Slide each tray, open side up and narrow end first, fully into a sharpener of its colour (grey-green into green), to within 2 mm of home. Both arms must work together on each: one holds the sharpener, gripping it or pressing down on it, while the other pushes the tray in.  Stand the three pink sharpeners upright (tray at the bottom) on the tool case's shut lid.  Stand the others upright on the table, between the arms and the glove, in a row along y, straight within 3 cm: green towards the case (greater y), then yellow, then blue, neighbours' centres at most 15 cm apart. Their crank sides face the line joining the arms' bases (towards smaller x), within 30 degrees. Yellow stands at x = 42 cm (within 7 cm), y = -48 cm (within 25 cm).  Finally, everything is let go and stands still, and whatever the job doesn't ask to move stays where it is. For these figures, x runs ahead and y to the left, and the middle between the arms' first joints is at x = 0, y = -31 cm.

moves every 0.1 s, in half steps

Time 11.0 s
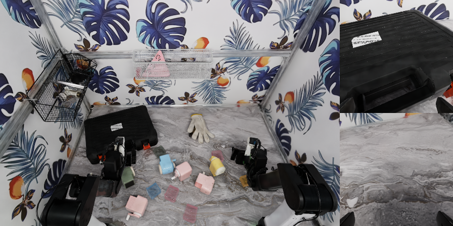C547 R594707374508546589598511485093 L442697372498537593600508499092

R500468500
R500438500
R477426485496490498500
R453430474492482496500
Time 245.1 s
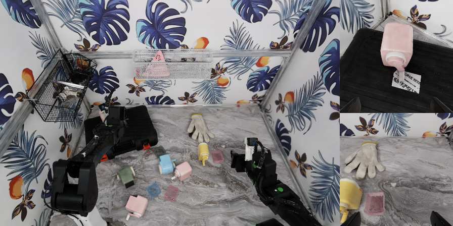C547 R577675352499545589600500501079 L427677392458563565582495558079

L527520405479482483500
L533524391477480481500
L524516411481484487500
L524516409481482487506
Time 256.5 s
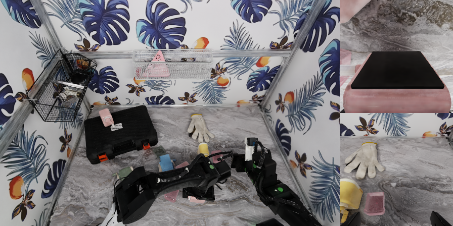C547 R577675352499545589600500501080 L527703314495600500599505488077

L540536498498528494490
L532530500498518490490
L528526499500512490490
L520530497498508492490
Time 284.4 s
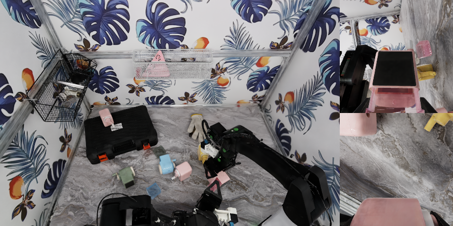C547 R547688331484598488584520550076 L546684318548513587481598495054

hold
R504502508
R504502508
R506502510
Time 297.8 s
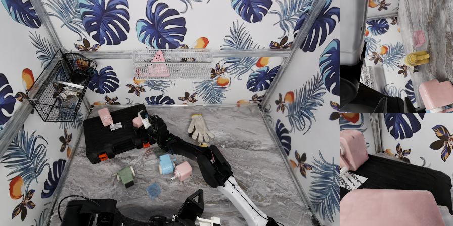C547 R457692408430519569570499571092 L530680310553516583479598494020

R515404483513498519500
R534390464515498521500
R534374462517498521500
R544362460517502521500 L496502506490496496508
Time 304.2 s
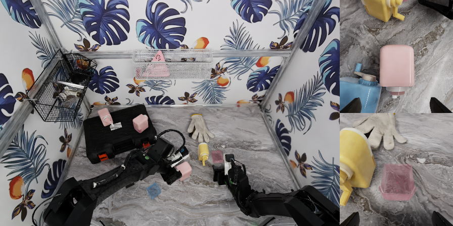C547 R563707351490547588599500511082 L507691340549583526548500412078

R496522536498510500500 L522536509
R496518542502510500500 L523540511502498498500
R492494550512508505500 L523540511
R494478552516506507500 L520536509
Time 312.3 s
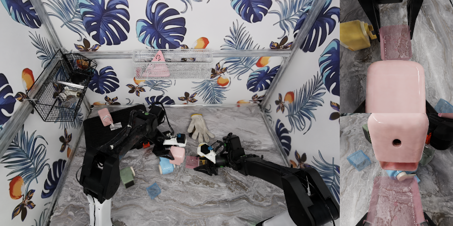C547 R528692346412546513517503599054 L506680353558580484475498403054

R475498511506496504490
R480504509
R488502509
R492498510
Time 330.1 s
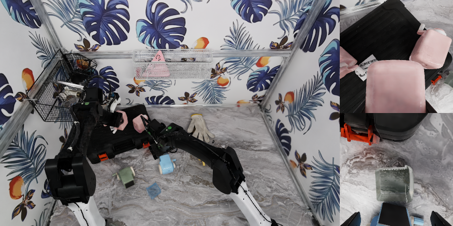C547 R489702368486595529585496553079 L437668392521584551595496468054

R496496502 L458566536502480508490
L462558532504484508490
L467560524502486508490
R502504500 L469556523502488508490
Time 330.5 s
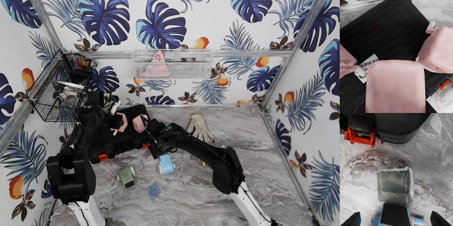C547 R489701368486595529585496553079 L436673393519583552596496471054

L469548521502488508490
L469546521502490508490
L469546519502490508490
L471548519502490508490
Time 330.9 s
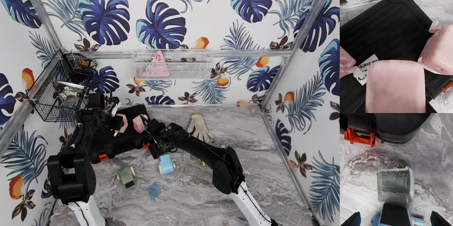C547 R489701368486595529585496553079 L436676394519583552596496471054

L471548517500490508490
L471540517500490508490
L471536517500490508490
L471536515500490508490
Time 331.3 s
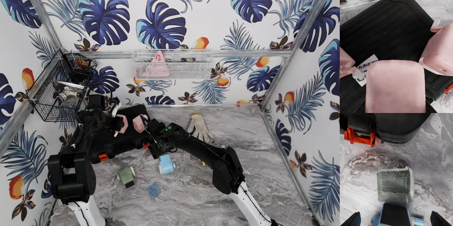C547 R489701368486595529585496553079 L436677394519583553596497471054

L471536515500490508490
L471536513498490508490
L471536513498490508490
L473532511498490508490
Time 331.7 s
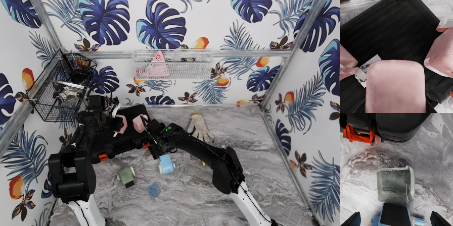C547 R489702368486595529585496553079 L434679395517583553596498472054

L482522507498492506490
L490508504
L498498504
L500496502
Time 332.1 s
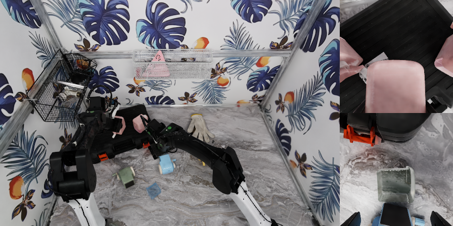C547 R489702368486595529585497553079 L432682396513584553597500476054

hold
L502498498
L502498498
L502498498
L502498498
L502498498
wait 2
R498524500496498496500 L502502498
R498544500492496494500 L502506498
R498552500490496494500 L502508498
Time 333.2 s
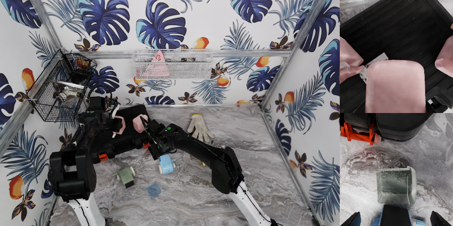C547 R489705368487595527584496554079 L432682396513584553597501476054

R496554502492496494500 L502508498
R494540506 L502506500
R492528510 L502504502
R491522514 L502504502
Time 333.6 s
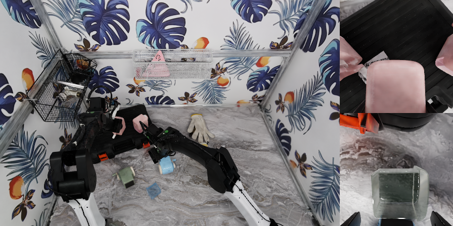C547 R489712367489596524583496555080 L432683396513584553597500476053

R491520514 L502504502
R493524512
R498528510
R498532508 L502502500
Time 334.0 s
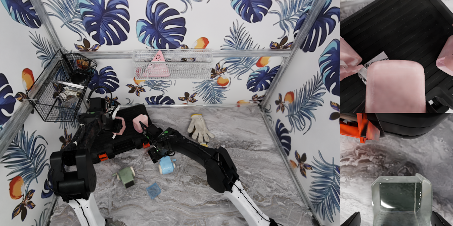C547 R487714369488596525583496555080 L432683396513584553597501476053

R500530508
R500526506
R502520504
R502518502
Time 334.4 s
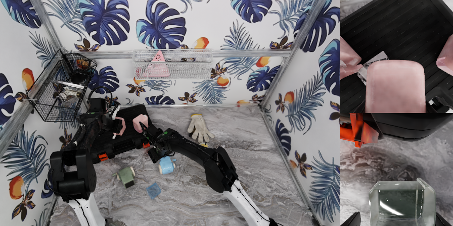C547 R487715369488596525583496555080 L432684396513584553597500476053

R502516500
R504516500
R504516500
R504514500
R504512500
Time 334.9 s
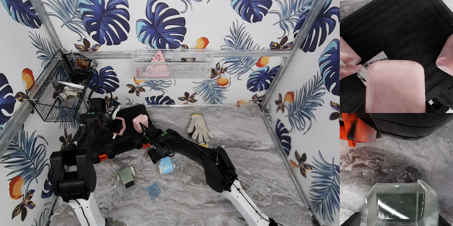C547 R487717370488596525583496555080 L432684396513584553597500476053

R502504500
hold
hold
R500502500500500500460 L500502500
R500502498500500500460 L500504500
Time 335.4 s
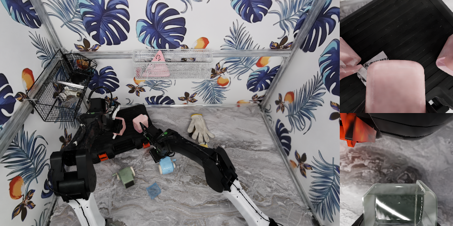C547 R487717370488596525583496555057 L432684396513584553597500476053

R502502498500500500460 L500506500
R502502498500502500460 L500506500
R502502498500502500460
R502502498500500500460
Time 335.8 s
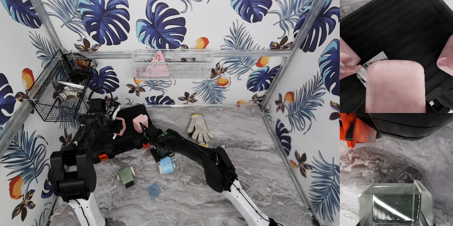C547 R487717370488596525583496555054 L432685396513584553597500476053

hold
hold
L502500498
L502496496
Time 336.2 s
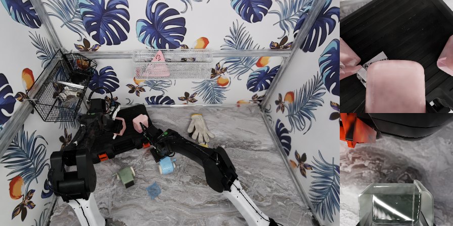C547 R487717370488596525583496555054 L432685396513584553597500476053

L502496496500500500508
L500494496
L500494496500500500514
L500494496
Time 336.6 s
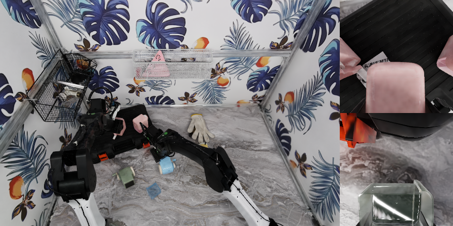C547 R487717370488596525583496555054 L432684396513583553597500476058

L502492496
L502492494498500500494
L500490496498500500513
L498490496500500500516
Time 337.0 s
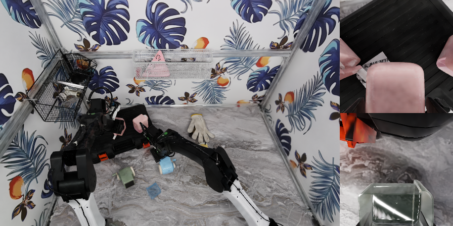C547 R487717370488596525583496555054 L432685396513583553597500476074

L500488496500500500511
L500486496
L497456484
L493426470
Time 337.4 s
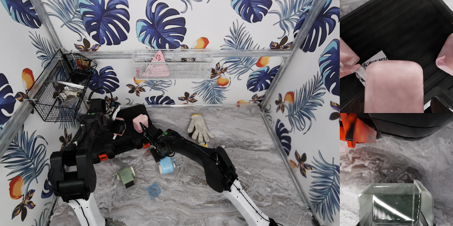C547 R487717370488596525583496555054 L432684395514584552597500475080

L499418444494492500500
L502422426490484500500
L499452436490484500500
L505500432480476499500
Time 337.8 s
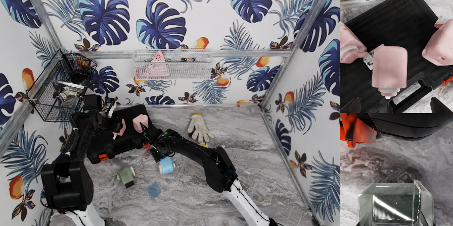C547 R487717370488596525583496555054 L432671388512583554598499480080

L510538426472470499500
L511552430470472499500
L512548426472468501506
L508540426474464501506
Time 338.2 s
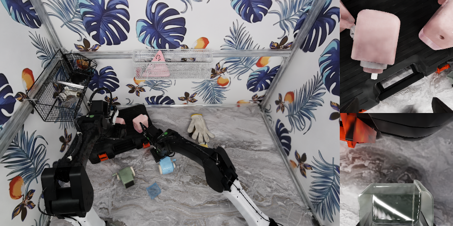C547 R487717370488596525583496555054 L437678378509589544599494492084

L503530434478468503500
L505532430476466503505
L506538426476464503505
L503538430476468503500
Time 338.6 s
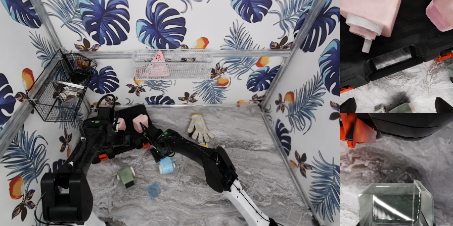C547 R487717370488596525583496555054 L440683369504593536600493506090

L506538426474466503500
L506538424474462503500
L503534430476466503500
L506536426476466503500
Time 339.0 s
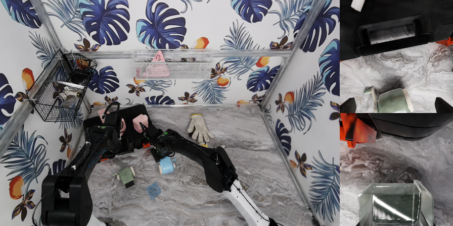C547 R487717370488596525583496555054 L443689360501597526598493520090

L501532430476466505500
L501534430476468505500
L497522446482476505500
L494520452484478507500
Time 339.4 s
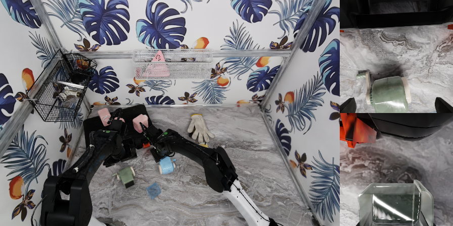C547 R487717370488596525583496555054 L446693352500598518594494532090

L492516456484480507500
L494516454484482507500
L492516456484484507500
L492514458486486507500
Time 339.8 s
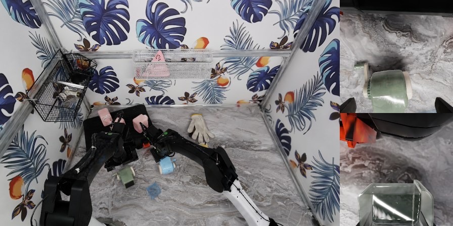C547 R487717370488596525583496555054 L447696349499599514592495539090

L490512461486488507500
L490510463486490507500
L490510463486490507500
L492510464488490507500
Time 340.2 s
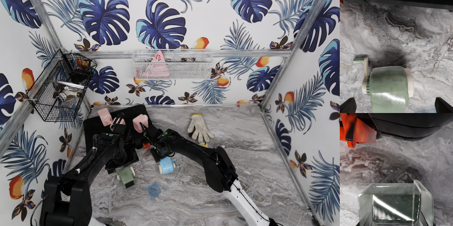C547 R487717370488596525583496555054 L447697347499599512590495543090

L492508468488494507500
L489504473490496508500
L487502477492496508500
L487502477492498508500
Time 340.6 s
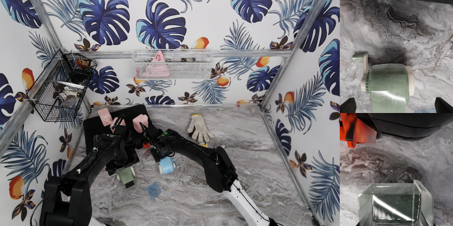C547 R487717370488596525583496555054 L448697346499599511589496545090

L487502477492498508500
L487502481492498508500
L491502486494498506500
L494500492
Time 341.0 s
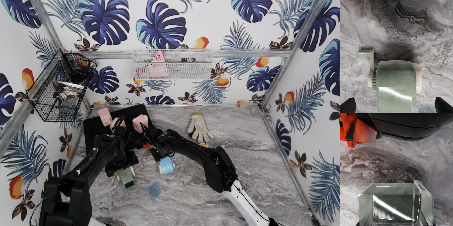C547 R487717370488596525583496555054 L446698343496600508589500546090

L496500496
hold
hold
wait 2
L500526502500496500500
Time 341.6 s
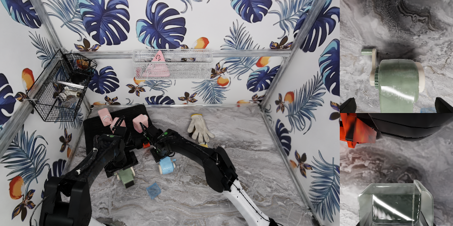C547 R487717370488596525583496555054 L446698343496600507589501546090

L500546502498494500500
L500550504498492500500
L501550512
L501546516
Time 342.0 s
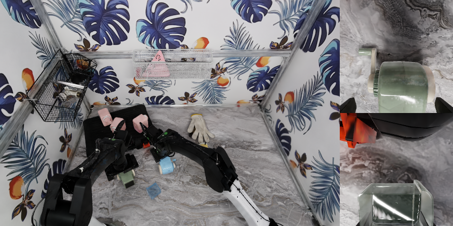C547 R487717370488596525583496555054 L446704341495600505587502548090

L501546514
L499540512
L499536512
L499532512
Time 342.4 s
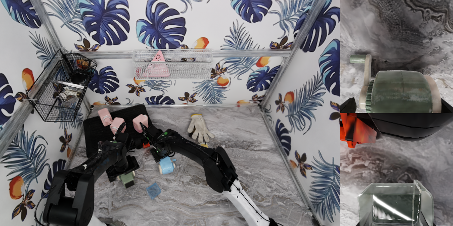C547 R487717370488596525583496555054 L446708342495600506587501549090

L502530510
L500530508
L500532506
L500526506
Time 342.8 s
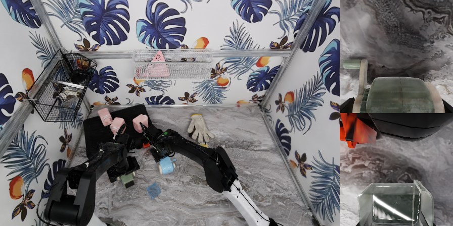C547 R487717370487596525583496555054 L446711343496600507587501549090

L500520506
L500516506
L500514504
L500514502
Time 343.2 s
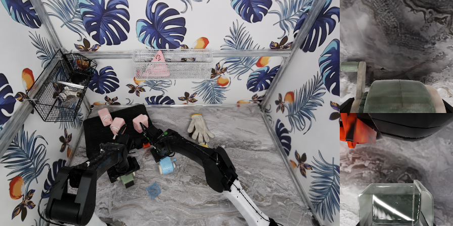C547 R487717370487596525583496555054 L446712343496600506587501549090

L500512500
L500506500
hold
hold
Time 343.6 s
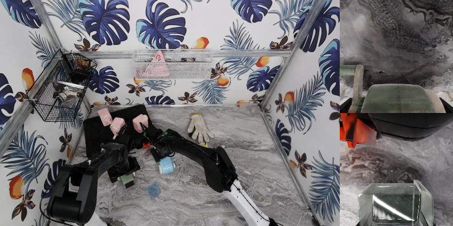C547 R487717370487596525583496555054 L446713343496600506587501549090

hold
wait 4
L500500500498500500460
L500500500498500500460
L500500500498500500460
